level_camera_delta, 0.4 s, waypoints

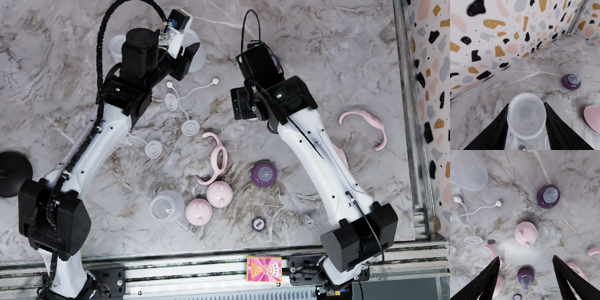R 84 806 197, -6 97 25, 98 1 18, 80. L -79 801 334, 47 54 70, 83 1 -56, 48. Camera 943, 1 99 10, 100 -1 0

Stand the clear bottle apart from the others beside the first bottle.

R503498500500501500501 L500503500500500501497
